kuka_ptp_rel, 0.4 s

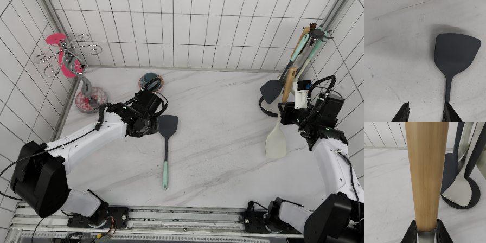R joints -16 67 48 -15 -24 -9, 362 -338 216, 84 18 -51, 15 -98 -10, 17. L joints -33 83 61 -44 -12 -41, 302 155 132, 45 -3 -89, 15 -98 11, 35. Camera -126 30 850, 54 -1 -84, 2 -100 2

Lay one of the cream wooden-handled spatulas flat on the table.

R: PTP_REL {A1 10.75, A2 2.54, A3 2.98, A4 -9.20, A5 10.15, A6 5.22}
R: GRIP(0.0)
L: GRIP(36.2)
